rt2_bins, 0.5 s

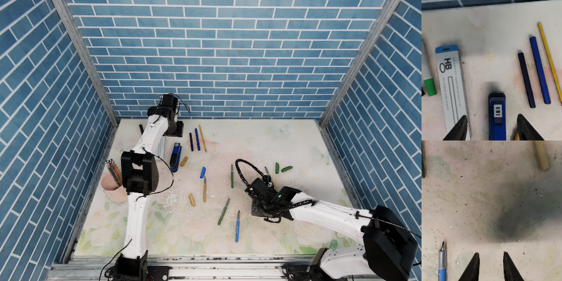R 225 -141 60, 37 -1 -93, -9 -100 -2, 25. L 573 230 110, 43 -2 -90, -7 -100 -1, 54. Camera -120 73 888, 64 -2 -77, -1 -100 1

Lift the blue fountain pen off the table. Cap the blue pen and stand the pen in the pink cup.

0 87 192 130 139 178 126 189 66 68 110 128 170 108 158
